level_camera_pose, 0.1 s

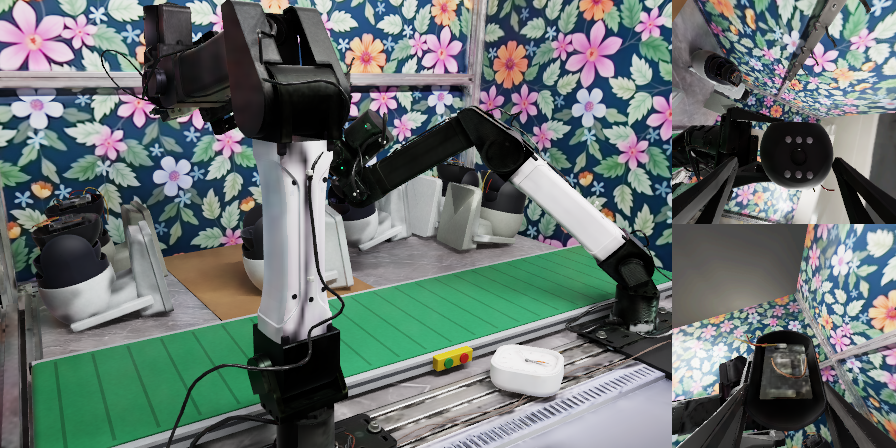R -111 33 976, -70 -71 -8, -44 34 83, 73. L -160 25 939, 41 3 91, -37 -91 19, 96. Camera 411, 0 27 96, 100 -1 0
R472508494430429492456534583073 L460506485541503591463409519096

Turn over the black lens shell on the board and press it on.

R472508494430429492456534583067 L461503488538502593463409517096
